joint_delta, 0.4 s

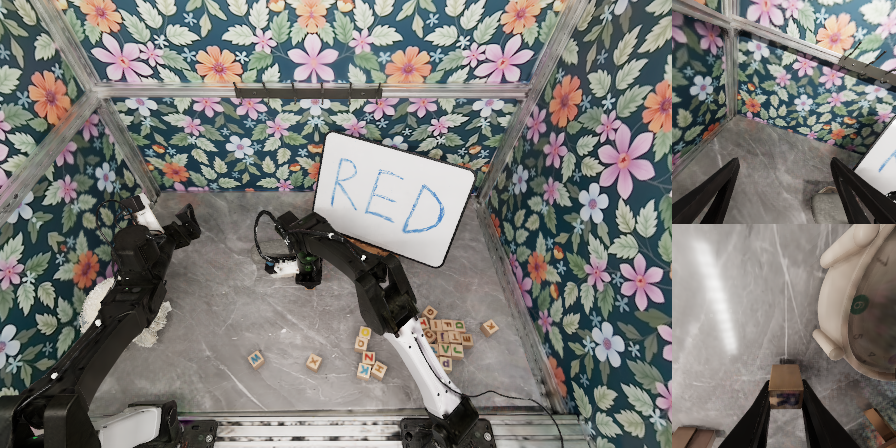R joints 41 142 127 -72 1 -48, 375 11 38, 3 3 -100, 100 -2 3, 29. L joints 1 68 44 17 -6 -19, 410 323 282, 98 11 -15, 15 -95 29, 93. Camera -117 -56 895, 63 -1 -78, -1 -100 0

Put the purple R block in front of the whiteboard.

R495514499506502489471
